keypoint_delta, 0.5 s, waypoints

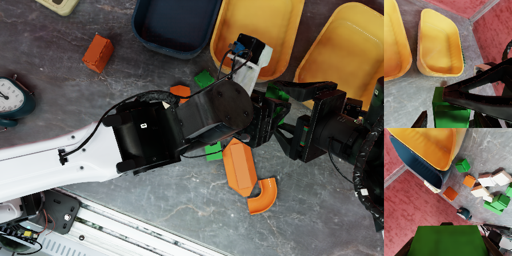R 149 548 119, -60 62 51, -6 60 -79, 63. L 137 546 122, 79 52 33, 61 -62 -50, 49. Camera 743, 2 99 15, 100 -2 0

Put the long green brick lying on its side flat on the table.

R500500500501489514499510487 L500500500471529523532468474
